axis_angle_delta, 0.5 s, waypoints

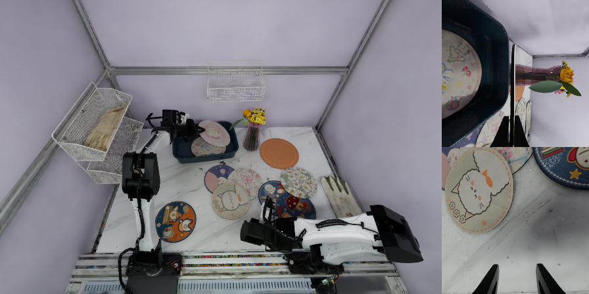R 117 -78 76, 48 17 -86, -26 -91 -33, 39. L 544 137 188, 45 -78 -43, 5 -46 89, 3. Camera -131 58 877, 64 -1 -77, -2 -100 0

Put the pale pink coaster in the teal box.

right position: 0.0 0.0 0.0; rotation: -0.98 0.21 -0.02 0.1; gripper: 3.8
left position: 3.5 0.9 -5.6; rotation: 0.10 0.28 0.96 5.0; gripper: 0.0
